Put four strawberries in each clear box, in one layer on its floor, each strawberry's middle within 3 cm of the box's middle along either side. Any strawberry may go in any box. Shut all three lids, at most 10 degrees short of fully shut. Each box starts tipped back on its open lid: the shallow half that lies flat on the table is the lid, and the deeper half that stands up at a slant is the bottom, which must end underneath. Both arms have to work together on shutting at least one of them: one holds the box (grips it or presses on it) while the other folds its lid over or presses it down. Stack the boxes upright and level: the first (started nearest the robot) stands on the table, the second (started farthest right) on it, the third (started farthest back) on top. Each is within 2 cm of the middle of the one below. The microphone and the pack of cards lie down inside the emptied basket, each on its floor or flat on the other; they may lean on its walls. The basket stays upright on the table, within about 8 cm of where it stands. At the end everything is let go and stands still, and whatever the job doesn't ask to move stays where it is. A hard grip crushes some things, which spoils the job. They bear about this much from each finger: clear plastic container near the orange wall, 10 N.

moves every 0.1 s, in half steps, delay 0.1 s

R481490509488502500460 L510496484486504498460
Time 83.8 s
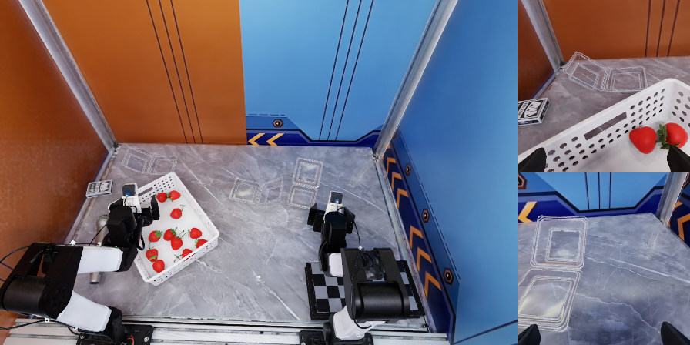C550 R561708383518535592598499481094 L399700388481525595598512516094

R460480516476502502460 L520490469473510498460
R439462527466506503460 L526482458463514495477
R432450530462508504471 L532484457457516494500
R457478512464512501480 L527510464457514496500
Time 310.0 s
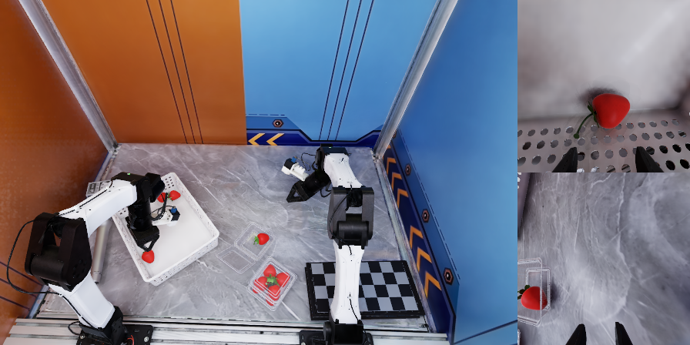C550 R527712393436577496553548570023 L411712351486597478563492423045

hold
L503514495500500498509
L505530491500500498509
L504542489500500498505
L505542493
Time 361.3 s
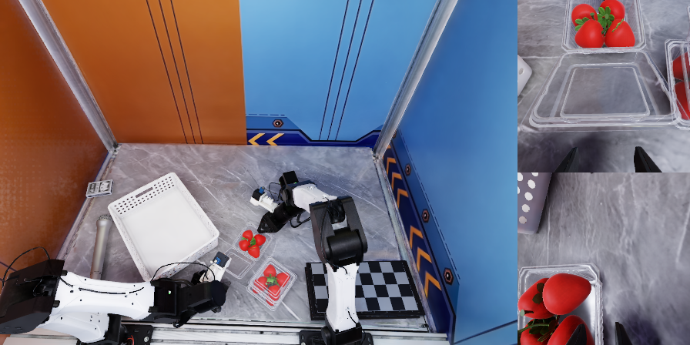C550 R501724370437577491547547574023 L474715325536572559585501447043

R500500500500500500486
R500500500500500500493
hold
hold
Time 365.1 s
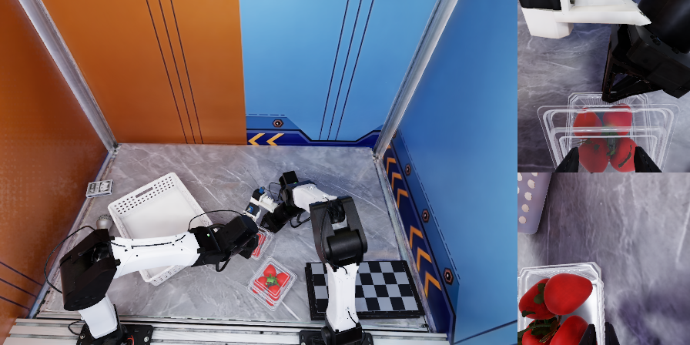C550 R501724370437577491547547574008 L494706358534573559586502449043

L506496501
L504496501
L504496501
hold
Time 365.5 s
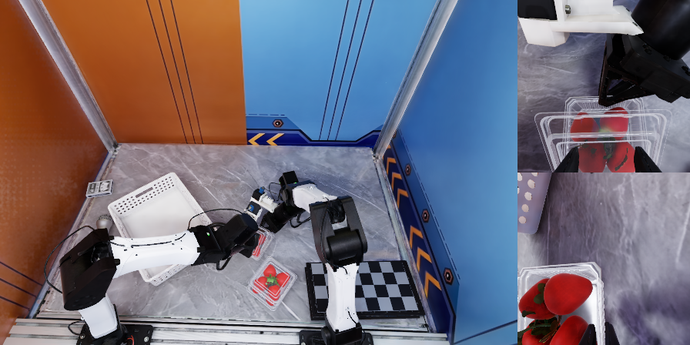C550 R501724370437577491547547574008 L495706358535573559585501448043

hold
hold
hold
R500500500500500500514
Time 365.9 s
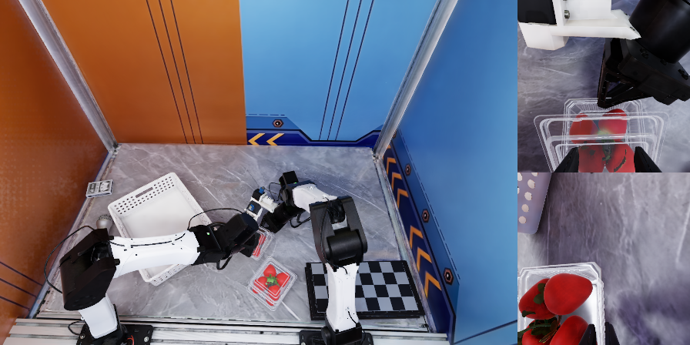C550 R501724370437577491547547574008 L495705358536573559585500447043

R500500500500500500514
R500500500500500500509
hold
hold
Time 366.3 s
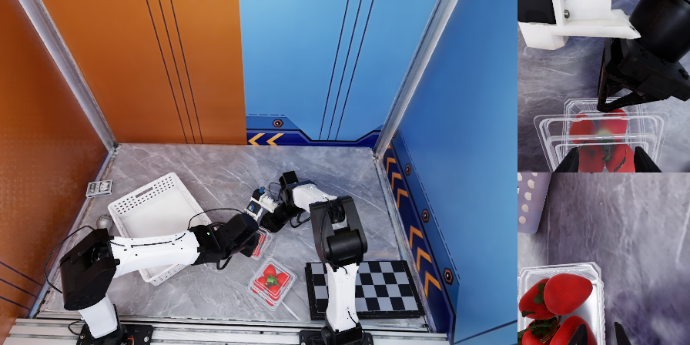C550 R501724370437577491548547574022 L495705358536573559585500447043

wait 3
R508492501
R514482502
R524474509 L506514511
R532468513 L511526521
R546462522 L514536526
R552464521 L514532524
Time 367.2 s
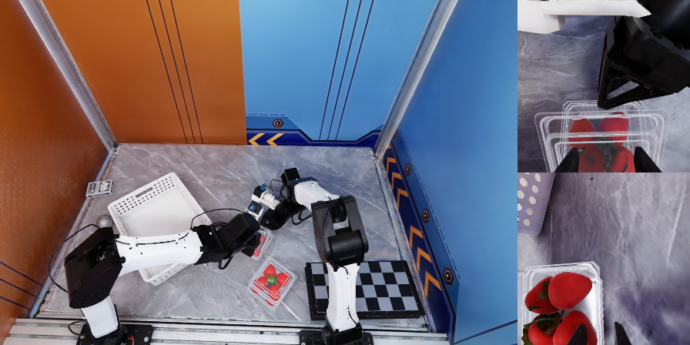C550 R503720372437577491548547574022 L496708360535573559585501448043

R547468517 L517522520
R540478508 L518514515
R533486501494496501500 L516510512
R528488496494496501500 L511512508
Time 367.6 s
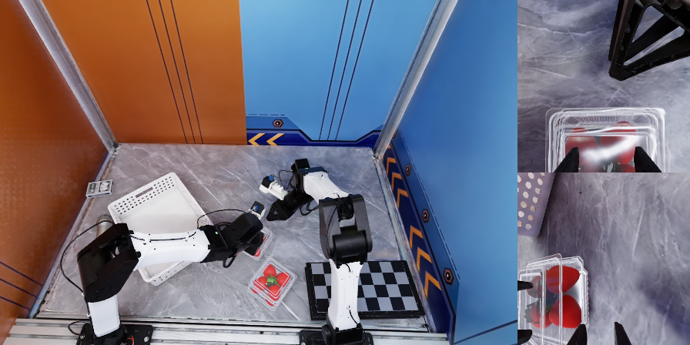C550 R510715377437577493548546575022 L497713363534573559586502449043

R524490497 L509510507
R520490497 L507512505
R516492498 L504518501
R511496494 L502522500
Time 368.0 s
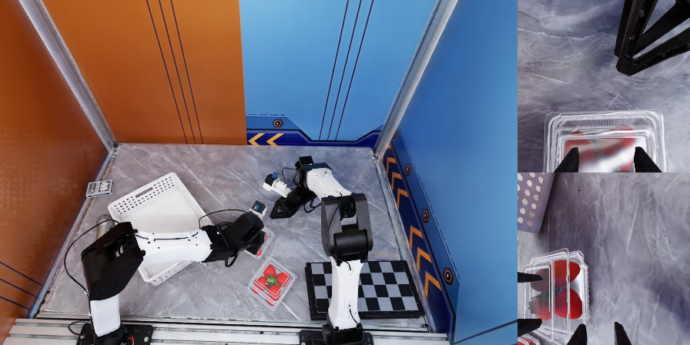C550 R512714378437578492548546575022 L499714365536572560586500449043

R509498495 L500528500
R507500495 L497526496497504505500
R507500495 L495524495495502505500
R508498497 L493520493495502505500
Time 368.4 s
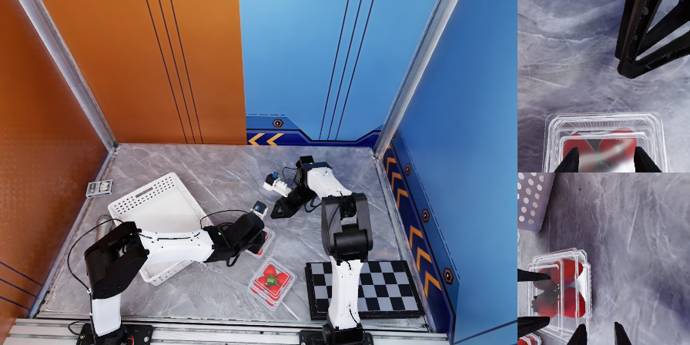C550 R513713378437578491547547575022 L500715366536571561586500448043

R506498497 L493518493495502505500
R504498497 L493518493495502505500
L493518493495502505500
L493516493495502505500
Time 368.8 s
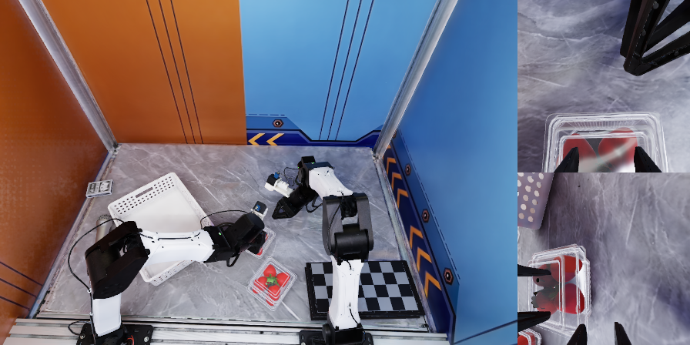C550 R514713377437577491547547574022 L500716366536571560586500448043

L493512495
L495504497
hold
hold
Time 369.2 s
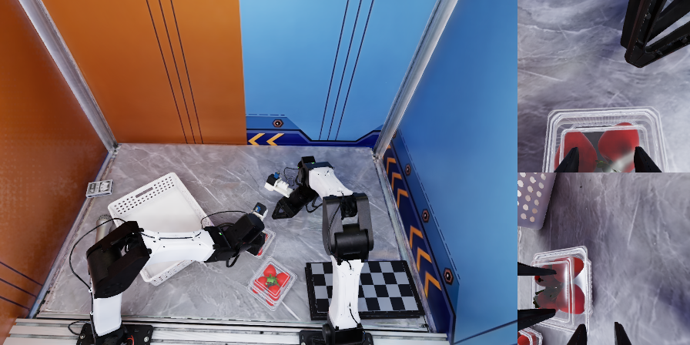C550 R514713377437577491547548574022 L499717365536573558585500448043

hold
hold
R504494501497510496540 L495482497500500500515
R510488501495518493540 L493464493500500500515
R503488495492524489540 L492446489498498500509
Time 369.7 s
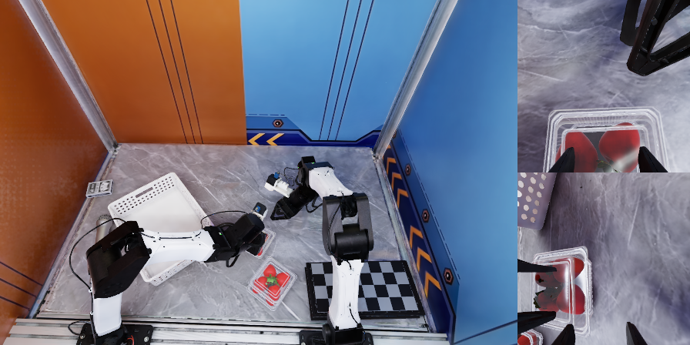C550 R514713377437577491548548574051 L499717365535573558585501448053

R498486488494528487533 L494426487498496500500
R494484487495532481524 L492400487495488497500
R491482491497536478509 L490378485493480495500
R490484499499532480500 L486388486493478493500
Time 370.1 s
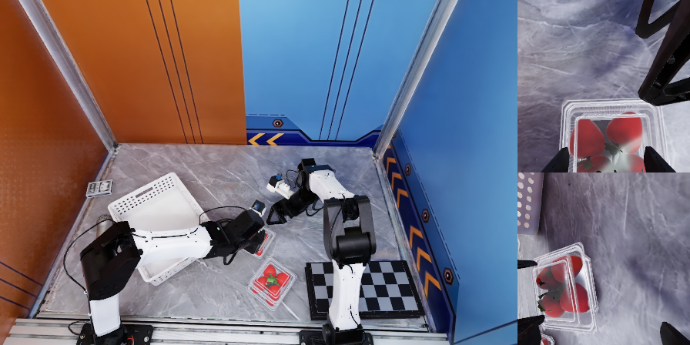C550 R514713375440579493559551563093 L497712364531577556586502449058

R492488501499534480500 L457414484493478497500
R496492501499534480500 L428446480492478499500
R496490499499536478500 L408462481490478501500
R492486499499536480500 L399470485492480501500
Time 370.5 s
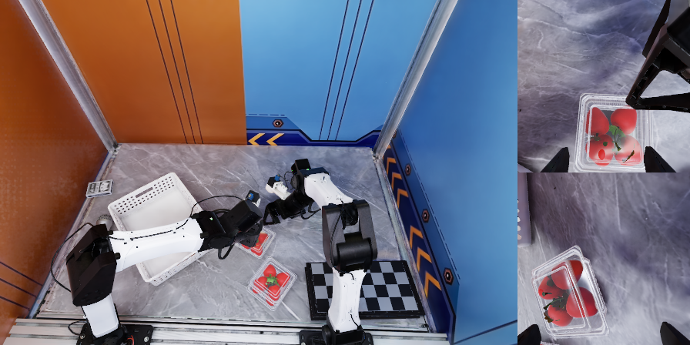C550 R512713373446584496571548551093 L492701361527579555590499456058

R492486499499536480500 L398476491494480499500
R494488499499536480500 L402482490493482497500
R498488500502528484500 L436482491497488496500
R498488500504528483500 L440482491497490494500
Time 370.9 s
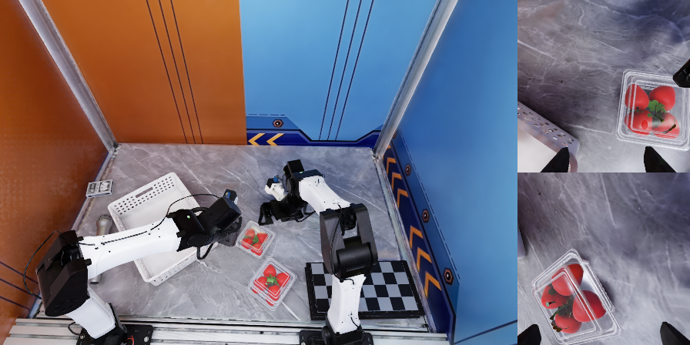C550 R510713371452588499581544538093 L475699360520582553594500465058

R496488499503530481500 L436482489497490494500
R491486495503534481500 L415486488495488495500
R494484501504526485500 L438482493497490494500
R496486501504528485500 L440482493497492496500
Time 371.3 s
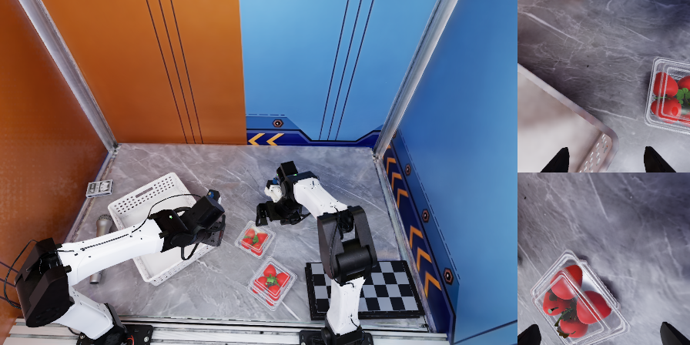C550 R509713369459591501588540527093 L464699359516584552596499471058

R498486500504532483500 L436486489497494496500
R492486497503534481500 L417490486496492499500
R494484499506526485500 L438486489498494498500
R498482498504528483500 L442486490498494498500
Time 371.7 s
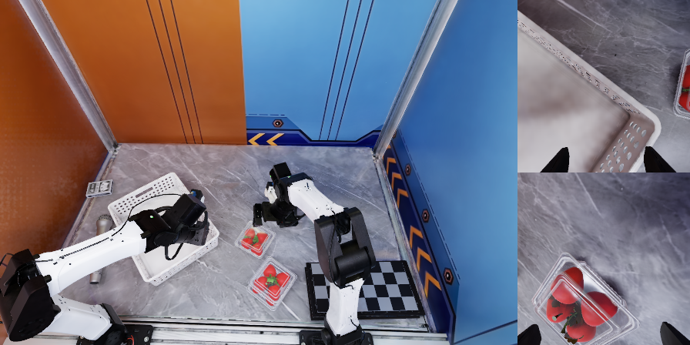C550 R507714368465594502593535515093 L452699358514585550597498477058

R500482498504532483500 L438492489496494499500
R495482495501534482500 L417494486494492499500
R494478499506526485500 L439490487
R496476501506528485500 L441488486498498498500
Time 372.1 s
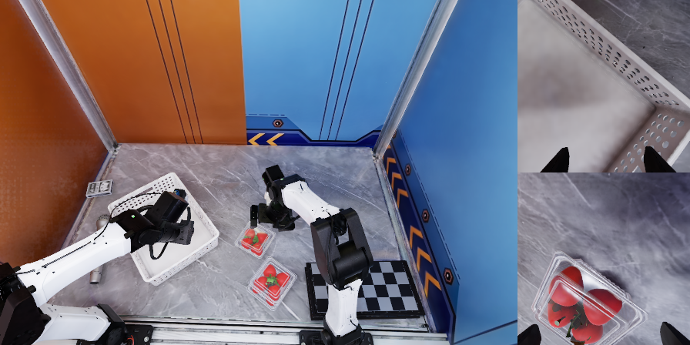C550 R505715366472596501596528503093 L440698358510587548599498483058

R495476505506532483500 L437494487496498499500
R492476503505534481500 L417496486494492501500
R495478505506528485500 L443494486
R498484502504528483500 L447492486496498501500
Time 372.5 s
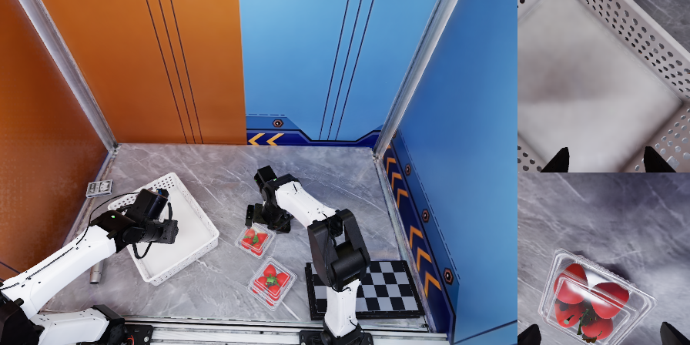C550 R503713364477597502597523491093 L429698357507588546599498489058

R500490500501532482500 L439494485496498499500
R496490499499534480500 L417496486494494499500
R498496500501526482500 L443494486
R502500500499528482500 L449494485496502501500
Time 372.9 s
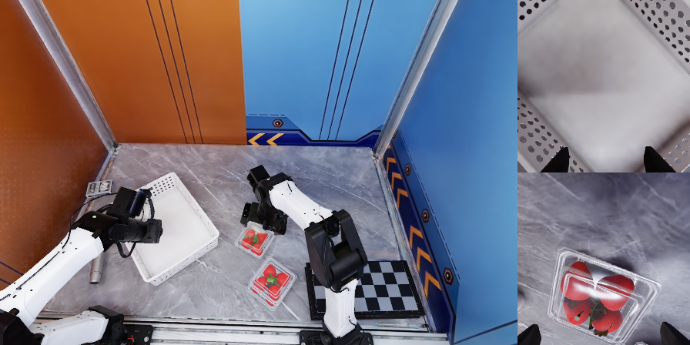C550 R501712363482598503596518479093 L416698356504590544600498495058

R504502499499530480500 L443496486496502501500
R500500498499534478500 L423496485496496501500
R500498500501526482500 L448494488
R504498499501528480500 L452496487498502500500
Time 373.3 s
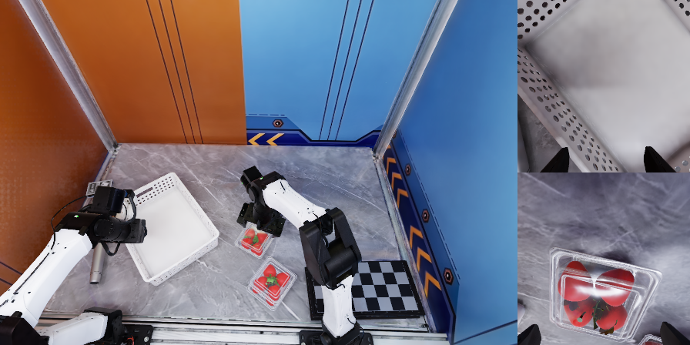C550 R500712362488599500594511467093 L405698354501591541600499500058

R506498499499530480500 L446496488496502499500
R504500499498532476500 L423494487496496499500
R504500499501526480500 L448492491
R505506495504518483500 L453488497498504500500
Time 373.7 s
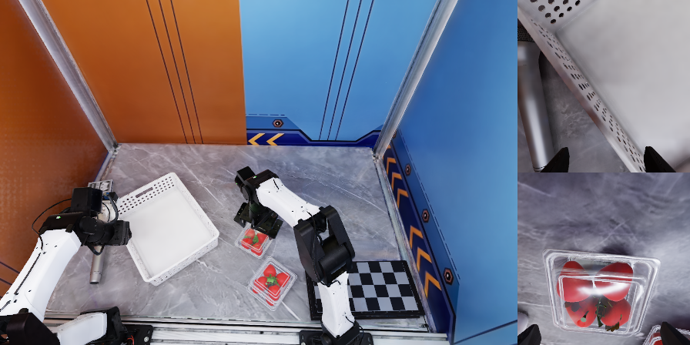C550 R499712362494600497590504456093 L393699352499593537600499506058

R505510493504512487500 L446484502500502500500
R501514494506506489500 L426482503500498500500
R501514494506504489500 L448484504
R504514497506504489500 L454492507500504502500
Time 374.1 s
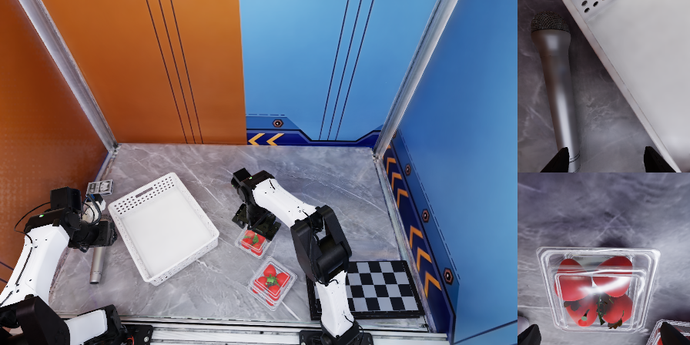C550 R498713360496600496587502451093 L382699350498594533599499510058

R507508505509504491500 L459498508500502502500
R509508507509504491500 L451502511
R509508507509502491500 L453500513502498502500
R509508507507502491500 L468492517506500501500
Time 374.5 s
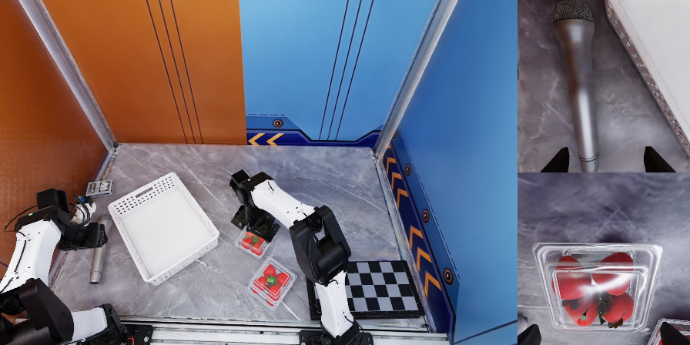C550 R498714359497600496587501451093 L375702349498596529599499512058

R507504505507502491500 L479494523508502503500
R505502505505502495500 L488496526510504502500
R504502501 L492502525510504502500
L493506523508502501500
